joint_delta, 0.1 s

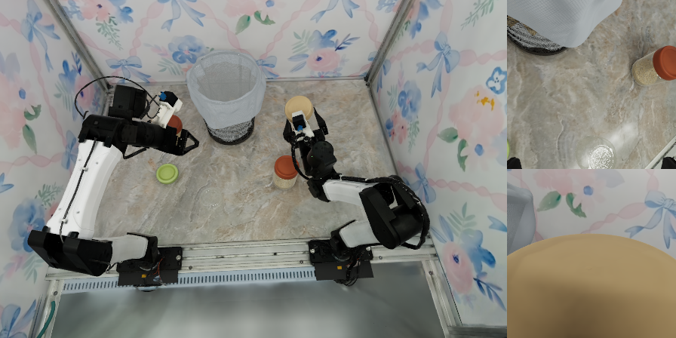R joints 25 78 23 62 20 -26, 375 -193 228, 99 9 10, 4 -92 40, 83. L joints -13 72 82 -67 27 4, 269 163 274, 35 -56 -75, -51 -79 34, 93. Camera -181 -6 938, 47 -3 -88, -5 -100 1

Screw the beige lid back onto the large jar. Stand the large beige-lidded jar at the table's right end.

R404528522454355575488 L500503504498500499501
